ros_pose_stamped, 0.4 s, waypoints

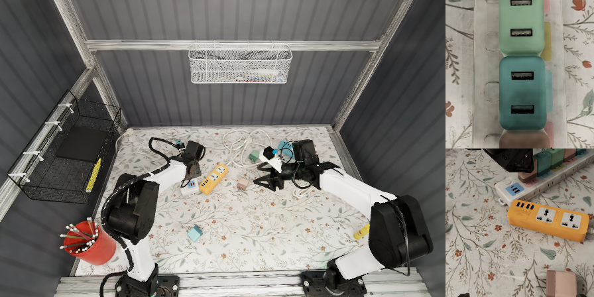R 327 -81 182, 22 85 -48, 95 -30 -11, 66. L 419 205 73, 51 16 -85, 28 -96 -2, 26. Camera -114 66 874, 64 -2 -77, -3 -100 0
right_pose: {position: {x: 0.3267, y: -0.0807, z: 0.1818}, orientation: {x: -0.711, y: -0.484, z: -0.383, w: 0.339}}
right_gripper: {position: 0.0657}
left_pose: {position: {x: 0.4186, y: 0.2050, z: 0.0730}, orientation: {x: -0.951, y: -0.135, z: -0.274, w: 0.048}}
left_gripper: {position: 0.0257}

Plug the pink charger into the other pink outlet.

right_pose: {position: {x: 0.3265, y: -0.0809, z: 0.1817}, orientation: {x: -0.711, y: -0.483, z: -0.383, w: 0.339}}
right_gripper: {position: 0.0656}
left_pose: {position: {x: 0.4100, y: 0.2044, z: 0.0604}, orientation: {x: -0.958, y: -0.131, z: -0.251, w: 0.050}}
left_gripper: {position: 0.0006}
